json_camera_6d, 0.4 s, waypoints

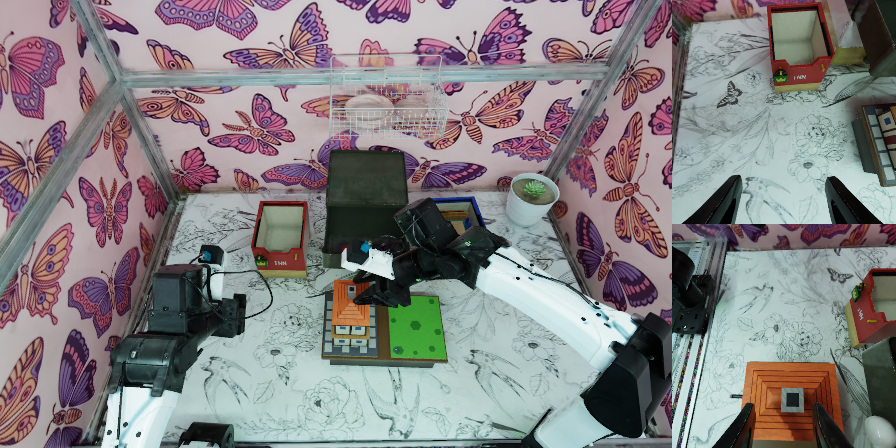R 46 126 745, -74 42 52, 1 -77 64, 41. L -206 142 729, 9 -10 99, 99 9 -8, 59. Camera 906, -1 -64 -77
{"right": {"position": [0.046, 0.126, 0.745], "rotation": [-0.669, -0.482, -0.565, 0.014, -0.769, 0.639], "gripper": 0.041}, "left": {"position": [-0.206, 0.142, 0.729], "rotation": [0.078, -0.991, -0.107, 0.993, 0.088, -0.085], "gripper": 0.059}}

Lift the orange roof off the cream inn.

{"right": {"position": [0.034, 0.128, 0.757], "rotation": [-0.672, -0.489, -0.556, 0.038, -0.773, 0.634], "gripper": 0.040}, "left": {"position": [-0.205, 0.142, 0.729], "rotation": [0.079, -0.991, -0.107, 0.992, 0.088, -0.085], "gripper": 0.060}}
